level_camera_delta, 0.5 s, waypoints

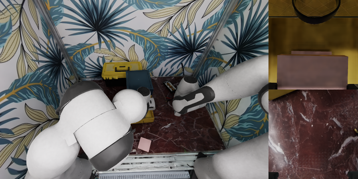R 311 750 450, 1 100 0, 28 0 96, 78. L 54 796 439, -1 99 13, 100 0 8, 73. Camera 872, 1 78 63, 100 -1 0

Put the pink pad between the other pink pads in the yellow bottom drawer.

R500500500500500500501 L500534504499499500496
